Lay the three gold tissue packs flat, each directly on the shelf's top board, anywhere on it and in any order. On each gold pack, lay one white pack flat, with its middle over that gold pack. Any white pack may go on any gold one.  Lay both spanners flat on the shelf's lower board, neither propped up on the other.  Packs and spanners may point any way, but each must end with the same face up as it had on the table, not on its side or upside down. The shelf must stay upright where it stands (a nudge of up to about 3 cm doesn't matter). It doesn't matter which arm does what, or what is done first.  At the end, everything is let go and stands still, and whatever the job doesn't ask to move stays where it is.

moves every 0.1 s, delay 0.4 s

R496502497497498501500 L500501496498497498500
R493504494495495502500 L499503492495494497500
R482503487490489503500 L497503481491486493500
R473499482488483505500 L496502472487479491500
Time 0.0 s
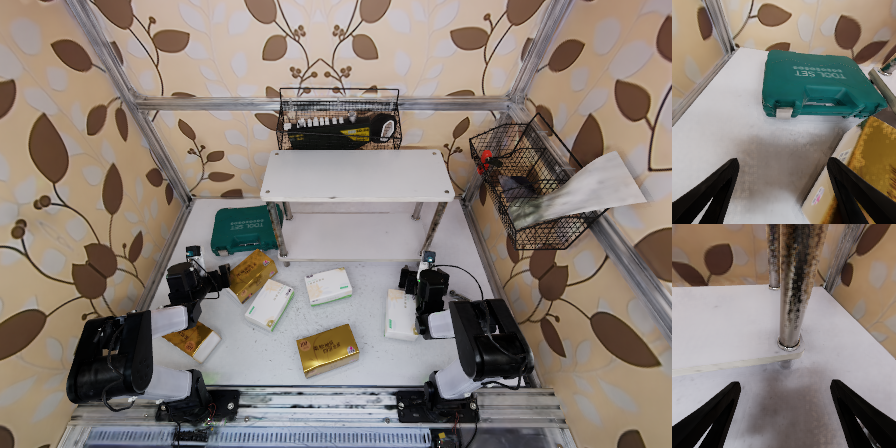C550 R567709373518540590598496482094 L402707375501549587599487507093

R463496474484474503500 L495498461485471490500
R455496469481467501500 L493494454484465490500
R450494465481460496500 L491489449485461492500
R448494462482457494500 L488485445487459495500
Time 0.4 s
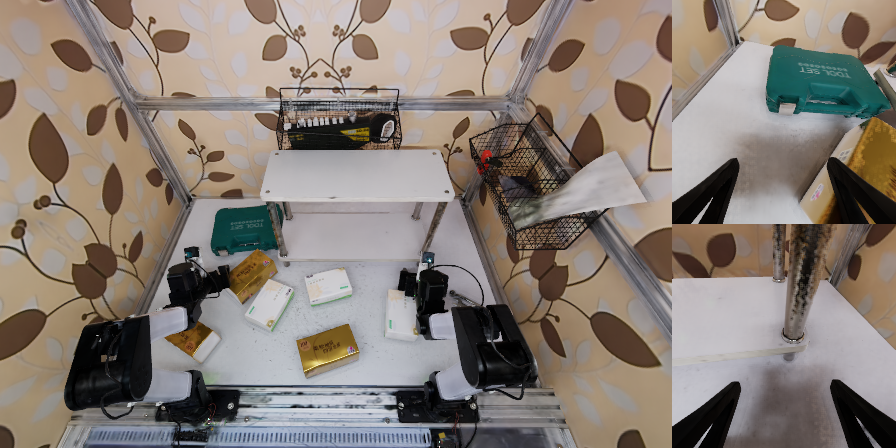C550 R565710371513545588599496487094 L402707372497553585598484514093

R448495457483453491500 L486485440488458498500
R449496453484452490500 L485485436489459501500
R450493451487450491500 L484485434491461505500
R451491449489448492500 L482484433492463508500
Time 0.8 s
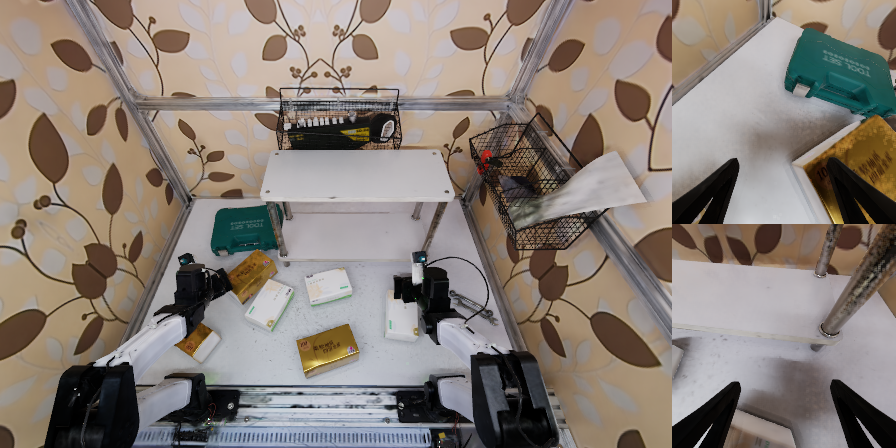C550 R555705364489555582599497516094 L403704360481565574588479542093

R453490448491447494500 L481484435495467511500
R454488447493447495500 L481484438497471513500
R456490446494447498500 L483488447498478515500
R457490445495447501500 L484490455500483515500
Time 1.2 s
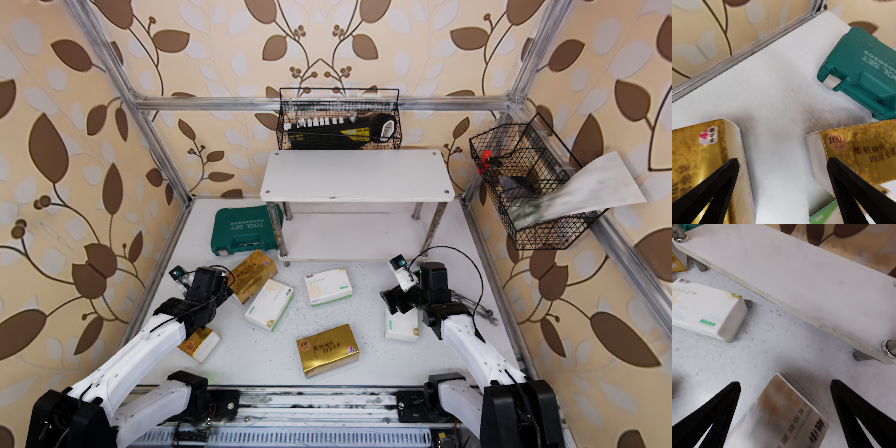C550 R541702353462568563582493557094 L405700345461572557570483569093

R459490446496448505500 L484496466501488513500
R459488446496448508500 L485503474501492512500
R462489450496452510500 L486507483500494510500
R465490453496456512500 L487508489500496508500
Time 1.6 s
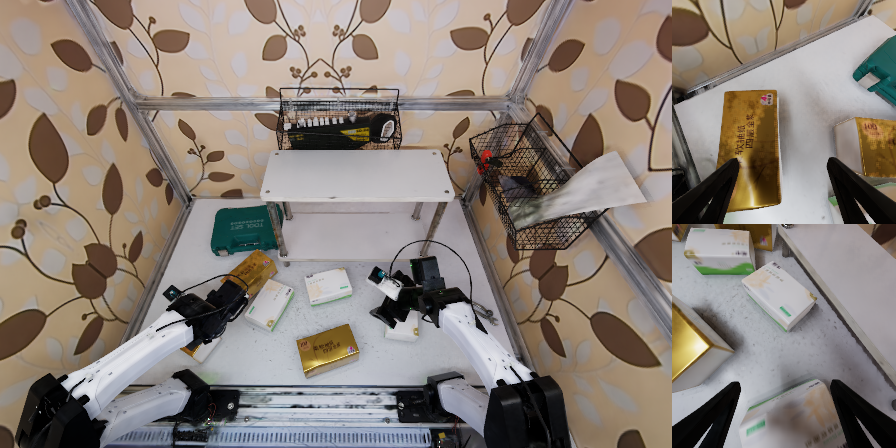C550 R528699341442574534544492590094 L405699329445571543556493583093

R471498460495466512500 L490501495501498506500
R476503466494474511500 L492497497501499505500
R483505477495485508500 L493495499501500505500
R489505485497492506500 L493494499501500505500
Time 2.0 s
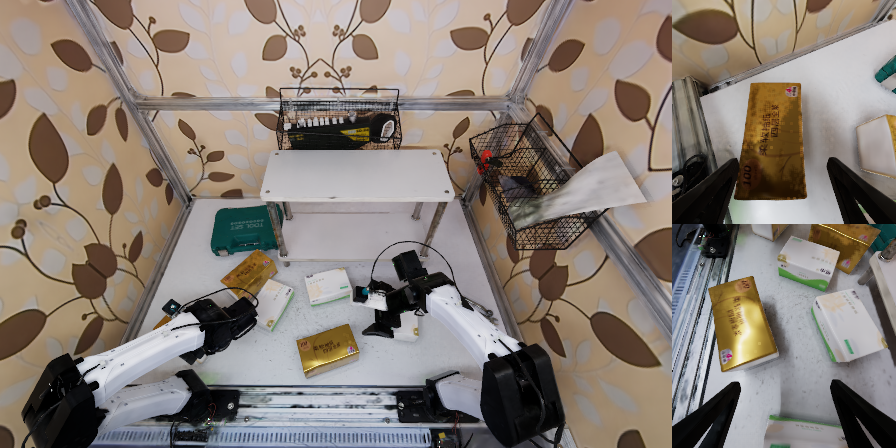C550 R516698329432573500497497600094 L403702322437567539550497587093

R494502489497496505500 L493494498500500505500
R496499492497498504500 L493494498500500505500
R496497492496498504500 L493495498500501505500
R497497491496498503500 L494496497499501504500
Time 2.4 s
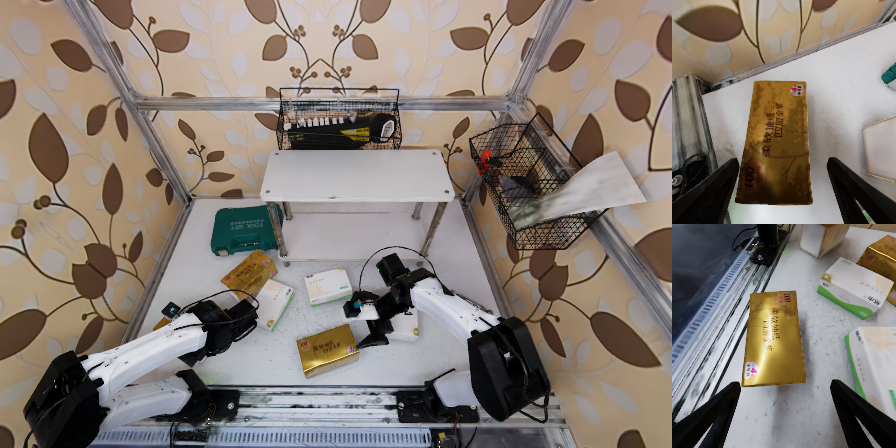C550 R510701321430568481473499596094 L402703322436567538548496587093

R497497491495498503500 L496498497499500503500
R498498490495498503500 L497499498
R498498491496498502500 L499500498
R499499493497499501500
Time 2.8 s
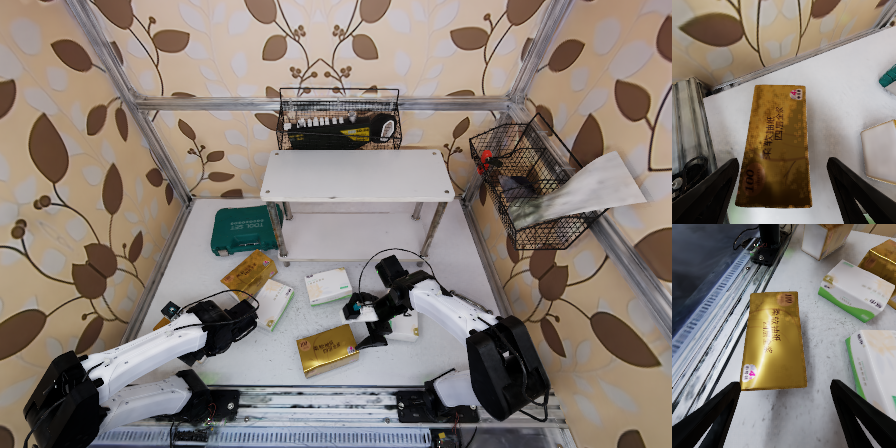C550 R509702321429568481472497596094 L402702322434565539549497587093

R500500495
R501500497
hold
hold
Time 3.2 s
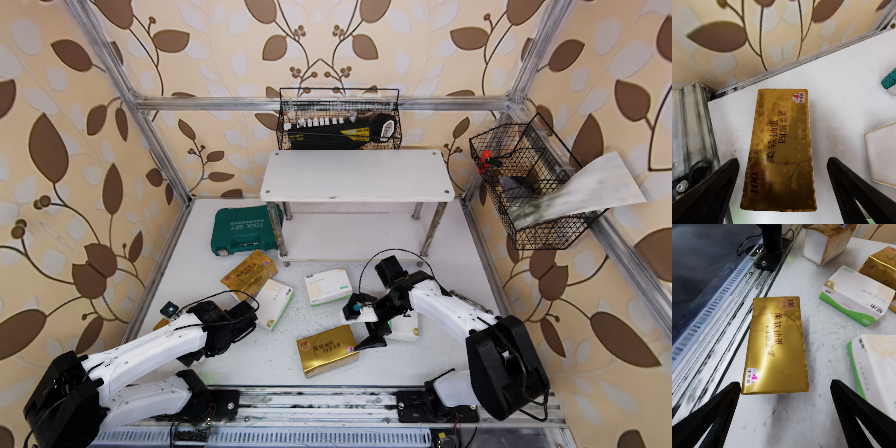C550 R508701320427565479470498595094 L401701321433563538549498587093

hold
hold
hold
R499501499 L500502499500501499500
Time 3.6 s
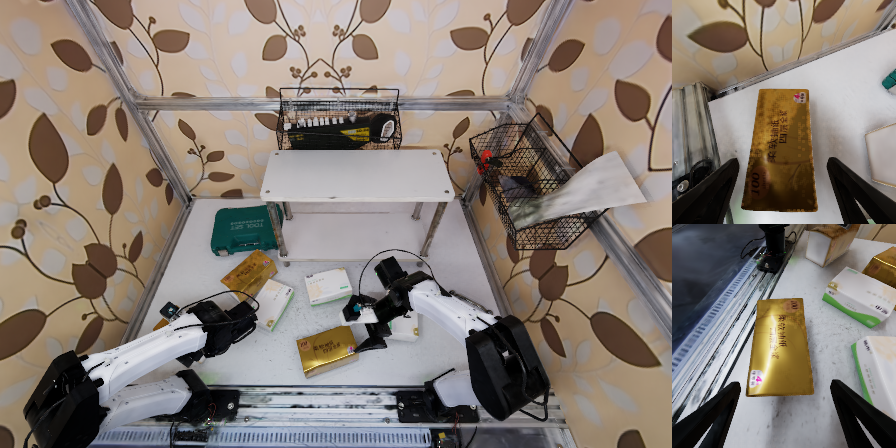C550 R508701319427565477470499595094 L400701321433563538548498587093

R498501498500499500500 L499503498
R498501498 L500503499
R498500500 L501501501
L502501502
R499500501 L502501502
R499500502 L502501502
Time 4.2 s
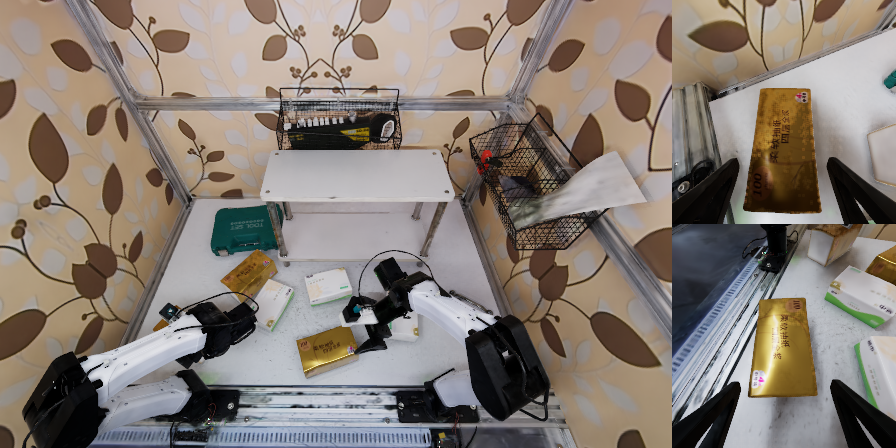C550 R508701318428565476469500595094 L400702321433563538549498587093

R499500502 L502501502
R499500502 L502501501
hold
hold
hold
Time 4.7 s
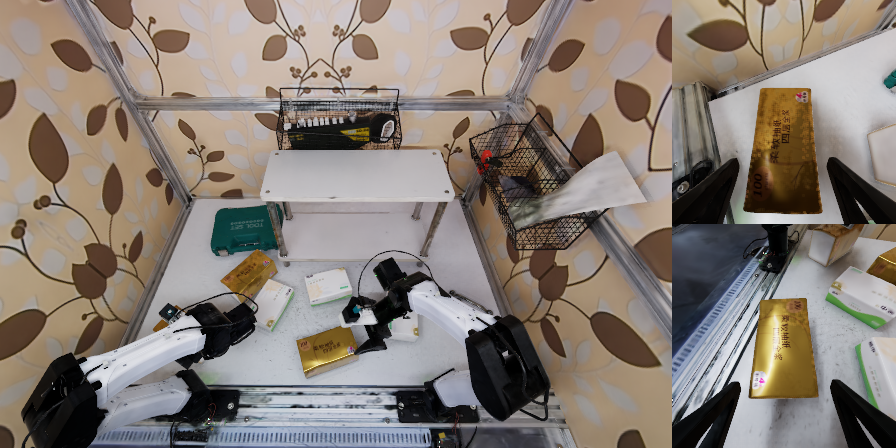C550 R508701318428565476469500595094 L400702321433563539549498587093

R497500499 L498501501499501500500
R494500498 L496501501499502500500
R490501496 L494502502
R487502496 L492503503
R485502496501501500500 L494508504
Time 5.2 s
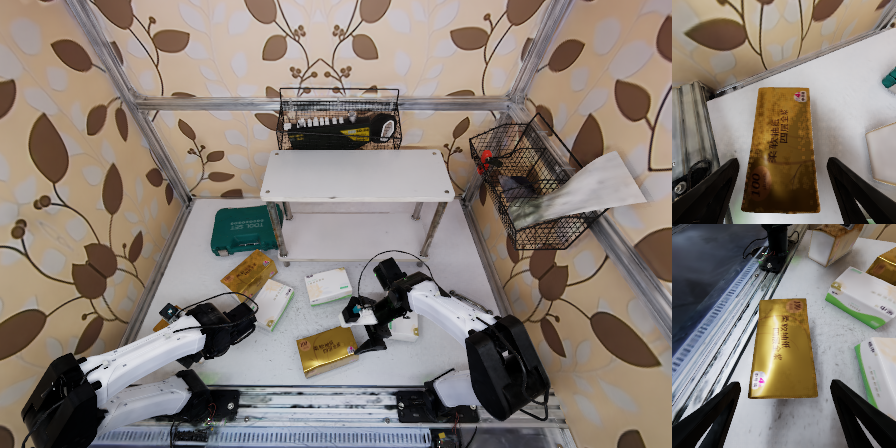C550 R508701318428565476469500595094 L400702321434564539549498587093

R485502497 L497513505501501500500
R489504500503501500500 L500519506
R493505504504502500500 L501523506
R496512507504502500500 L501525506
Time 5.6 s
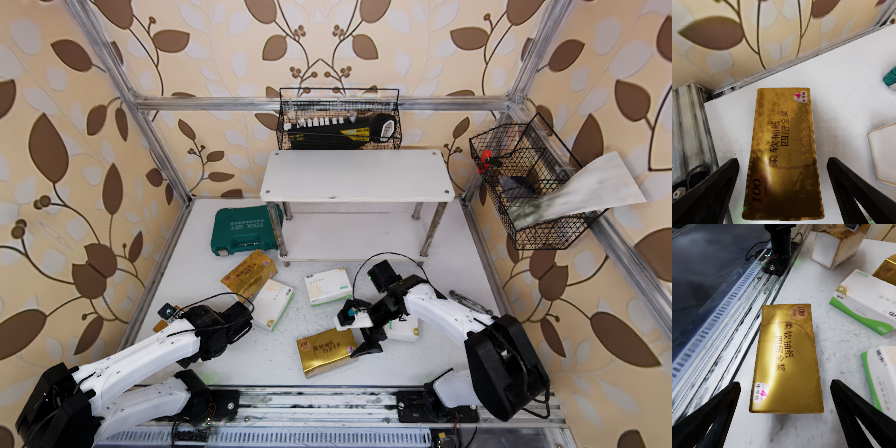C550 R504702316428564474467501594094 L399703321435565540551498586093

R498520508504502499500 L501526505
R499526507504502499500 L500521505
R500527507503502499500 L500516505503499500500
R500525507504501499500 L501508506503499500495
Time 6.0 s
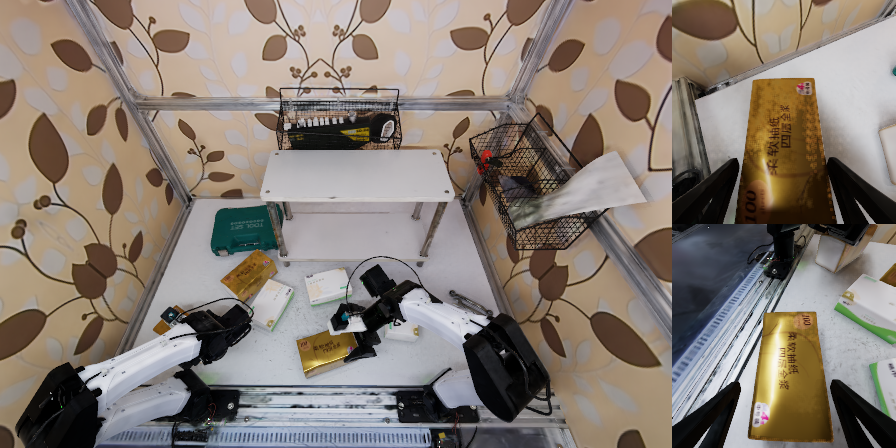C550 R501703314427563473466501594094 L398709321436565540552498585093

R499523507504501499500 L500503505503499500495
R499519507504501499500 L499500504503499500491
R500515507504501499500 L499499502502499501491
R500509507504501499495 L498498502502499501491
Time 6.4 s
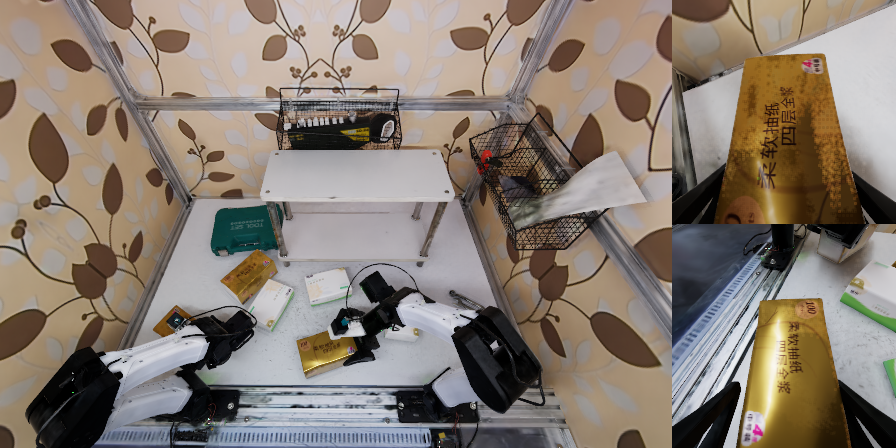C550 R501711313427563473467502594094 L398717321435565540552500585093

R500505507504501499495 L498498502501499501491
R501504506503501498491 L497493500501499502491
R501504505503501498491 L496487499500499503491
R501504505502501498491 L498473500499500503491
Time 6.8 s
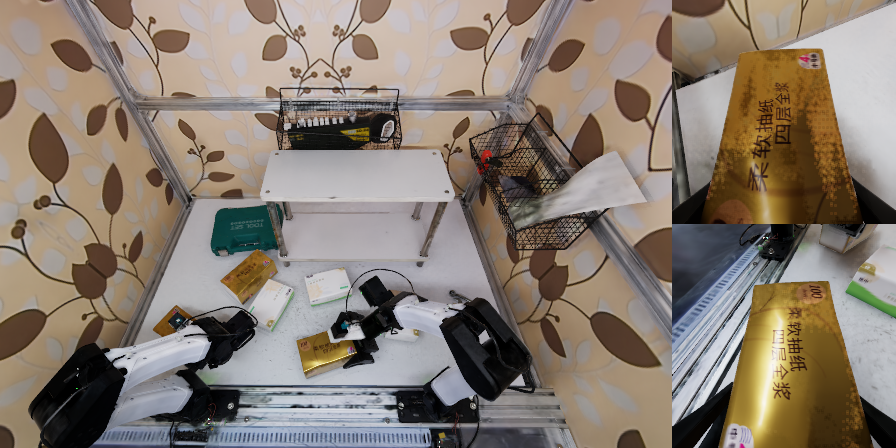C550 R501716314427563473467502594093 L399718321436565540552499585082

R502504504502501498491 L499459503500500502495
R503498502501501497491 L508441518501504502495
R504493501500501497491 L513432527501508504495
R506477500499502496491 L517426533499513506506
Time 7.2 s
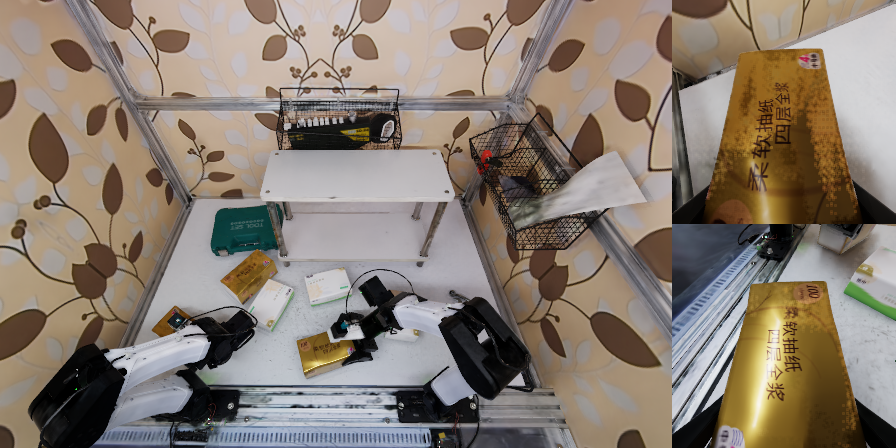C550 R500716314427563474467501594082 L398717321435565539552500585078

R507460501499503496491 L519425535499517508500
R511437508499508497495 L520425534498519510500
R514421515499514500495 L521425534498521510500
R520414520498520501495 L523425534499521510500
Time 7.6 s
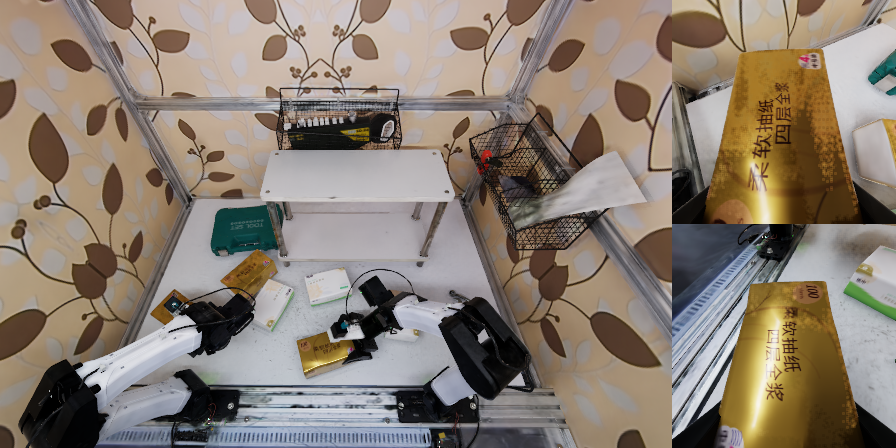C550 R500716314427563474467501594077 L402703327438565544554495584078

R525415520496523500506 L524425535500522509500
R528418518494525500500 L526426535501522509500
R529419518494526500500 L528427535501523508500
R530419517495528501500 L531428535501524507500
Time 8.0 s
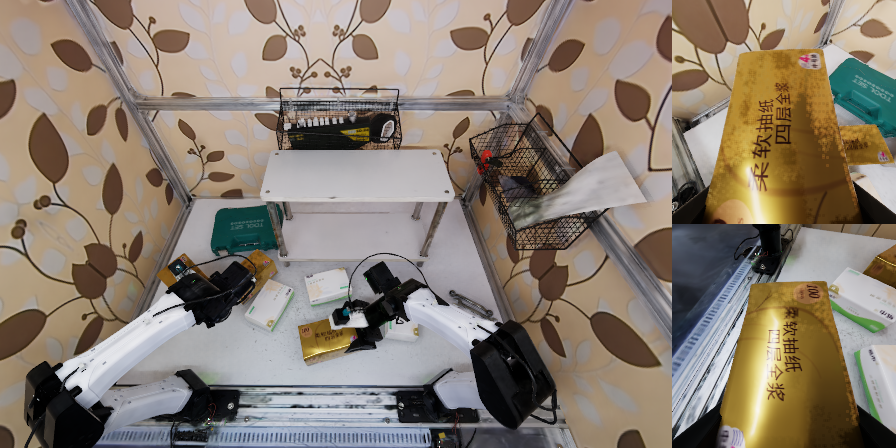C550 R503698319427566483476499597075 L411678340446563556568495573078

R530419517496529502500 L534429535501525505500
R531420516497530504500 L538432535501527503500
R532421517498530504500 L541435535502529502500
R533424519499531505500 L546439535503532501500
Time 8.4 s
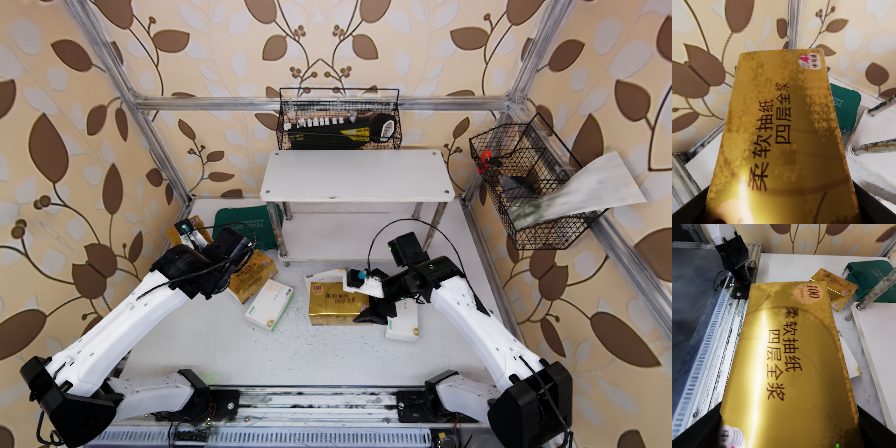C550 R511672328425566503502498600075 L419655351455559567582498557078

R533426522500532506500 L549442536503535500500
R536433528500534506500 L557450538503539499500
R539437532501535505500 L564457539503542498500
R543447540500538503500 L570470539504544498500
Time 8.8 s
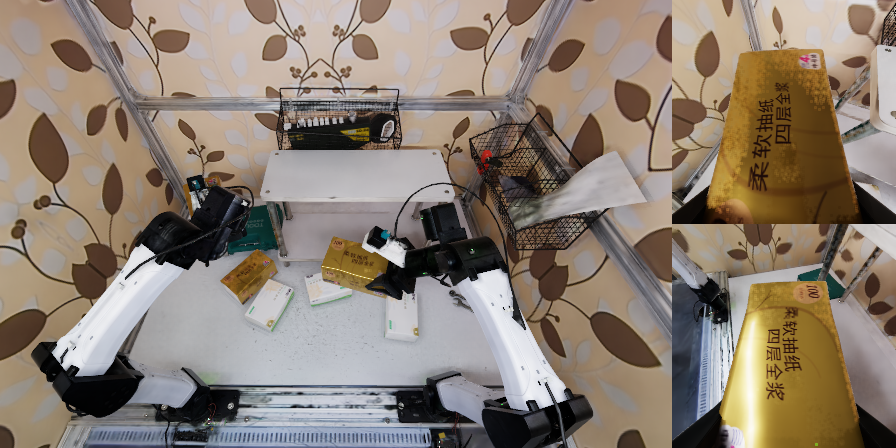C550 R520650335427564524529498596075 L428636361468557576592500539078

R545457546499541501500 L573478539504545497500
R548470552498544500500 L567485538506540496500
R550479556498546500500 L562485539509535493500
R551486559499546500500 L549492533509526493500
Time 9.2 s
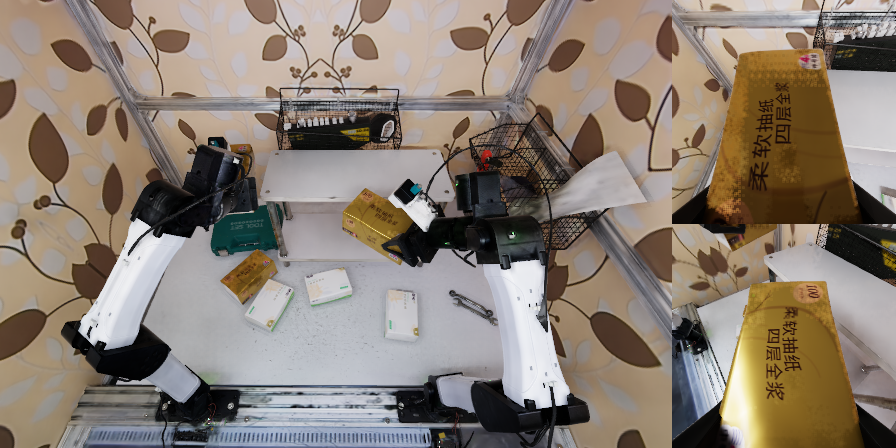C550 R532626346439560551563498578076 L444621375497556582600501504078

R551488561501546500500 L540492530511519492500
R545493559504540500500 L529487523512513492500
R538497556506534500500 L522484519512508492500
R527500543507524501500 L517474513512506491500
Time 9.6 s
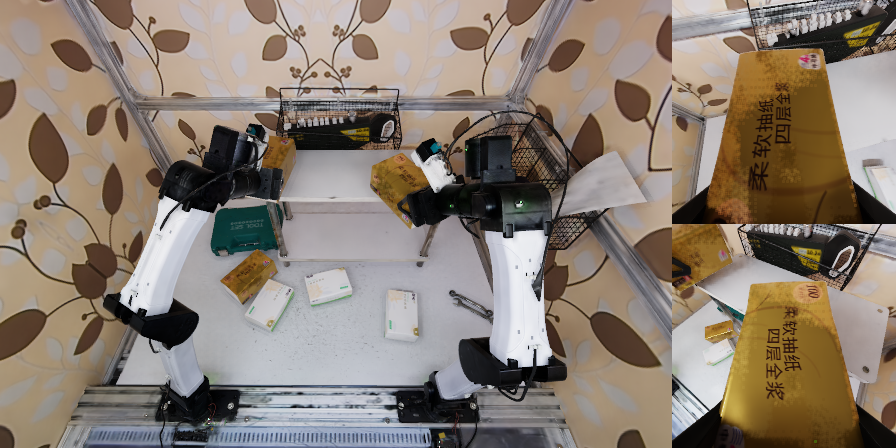C550 R544618363464564568588499547076 L460624386522561576596501471078

R519495536510516501500 L513472508511505492500
R512488525512509501500 L512473506510505492500
R508484517512505500500 L511473506510504492500
R507482508510504500500 L511473506510504492500
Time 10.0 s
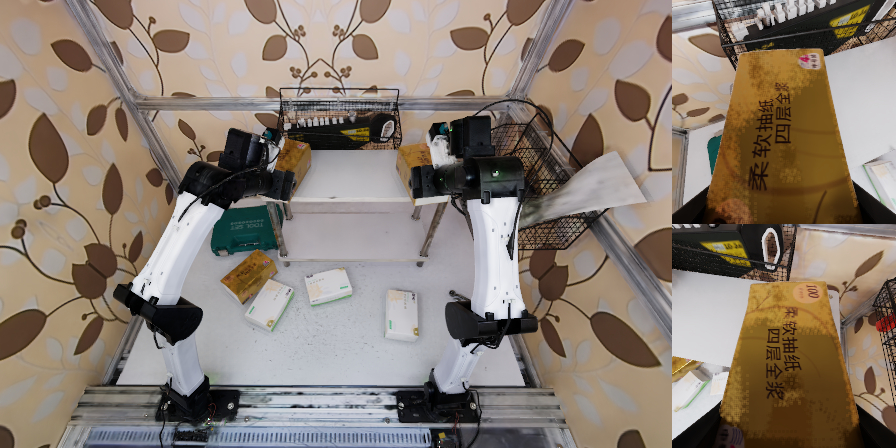C550 R554624381490569571599499514076 L465630392529561574593501463078

R507481502509503499500 L511473506510504492500
R507480499508503499500 L510474506510504493500
R507480498508503499500 L507477505509503494500
R507480498508503499500 L504480503507502495500
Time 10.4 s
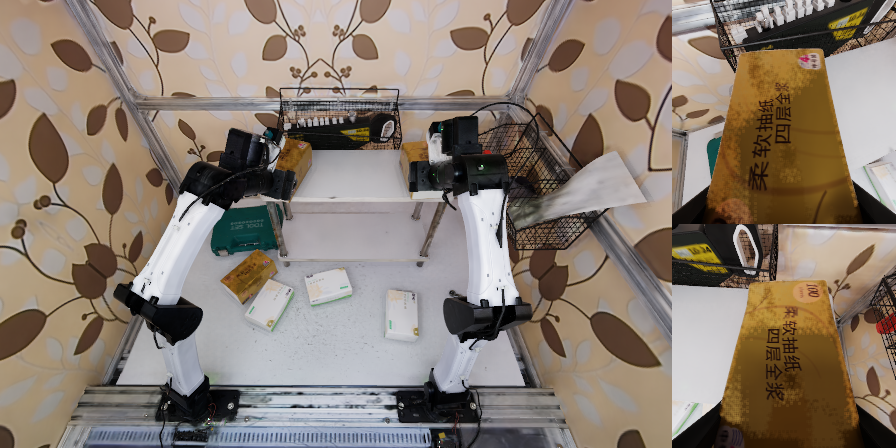C550 R556628389495568573600500506076 L466630392530560574593501462078

R507480498508503499500 L502485502505501497500
R506481498508502500500 L500489500503500498500
R504482500508502500500 L499492498
R502486501506501501500 L499494498
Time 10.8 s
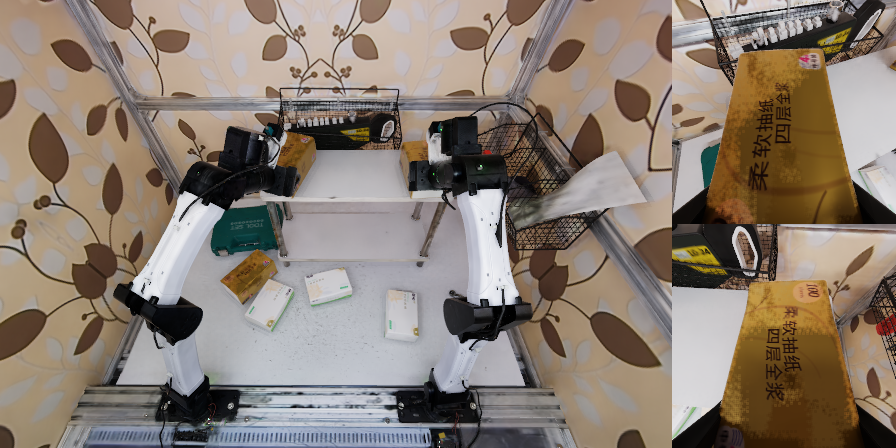C550 R556628389495568574600500506076 L468627393534556575591499460078

R500491503504500500500 L499497498
R499498504 L499498498
R499500503 L499498498
R499500502 L499498498
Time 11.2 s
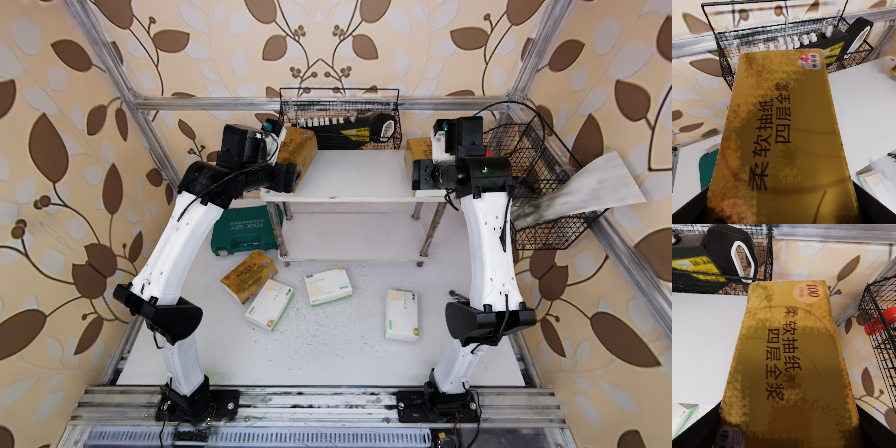C550 R558624388498564577600499504076 L469624394536552577591498459078

R499501502 L499500498
hold
R499502501 L499502499
R499504501 L500504500
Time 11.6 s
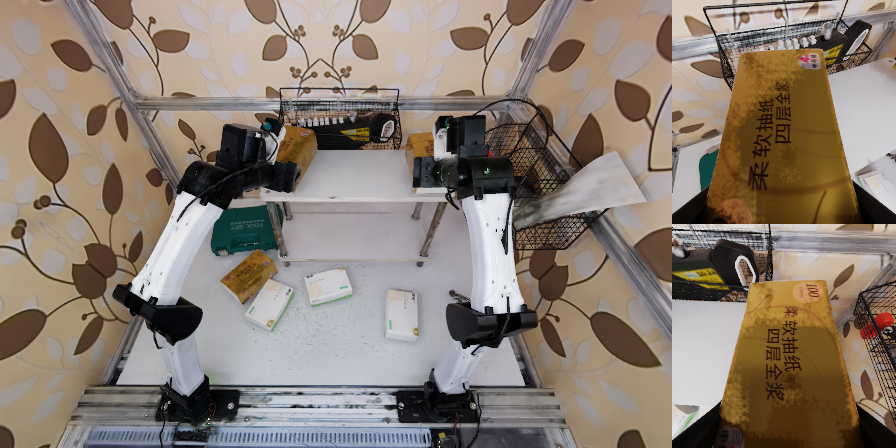C550 R558623388498562578600499503076 L469623394536552577591498459078

R499505502 L500505500
R499505502 L500505500
R499504501 L501505500
R499504501 L500505500
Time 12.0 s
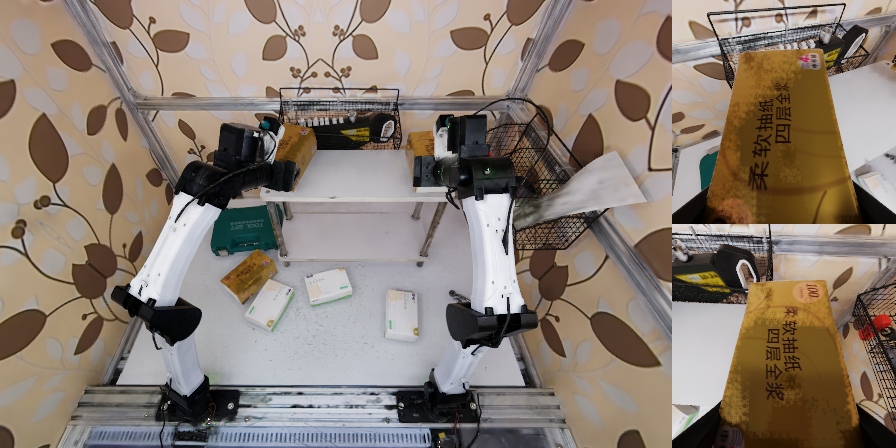C550 R558622388498561579600499503076 L469622394537551578591498459078

R500502500 L501504500
L500504500
L501504500
L500503501
L501503501
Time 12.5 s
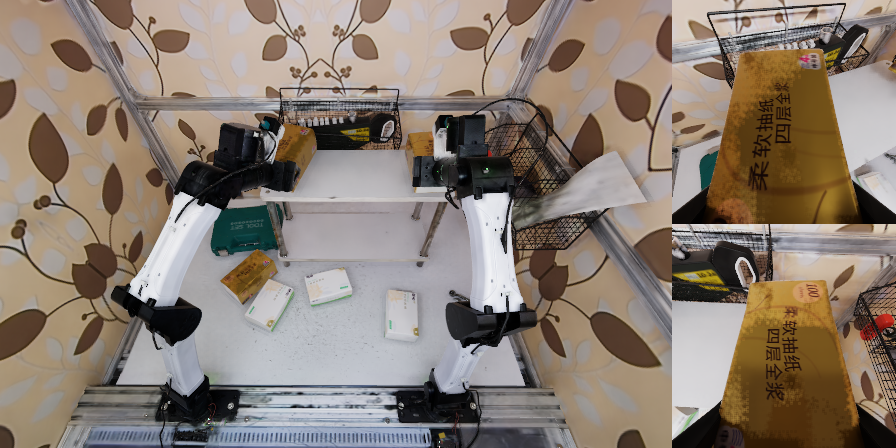C550 R558622389498562579600499503076 L469622394537551578591498459078

R500508501 L501506502
R500516503500500500500 L501509502
R500522501 L501512504
R500514497503500501500 L502509505503500499500
R501505494503500500518 L502504505505500497514
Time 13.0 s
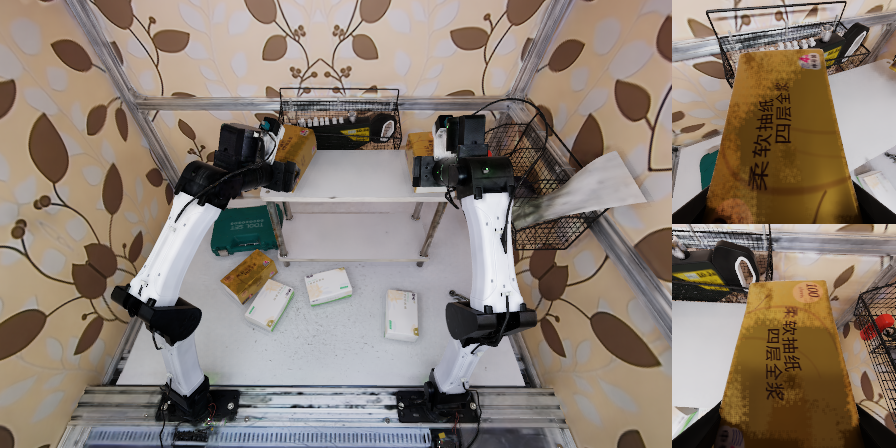C550 R558623389498562578600499503076 L468623394537552578591498459078

R501505496500500500518 L502507504504500498500
R501505491499501500512 L503509506503500499500
R501503484 L503509506502500499492
R502501469 L502505505
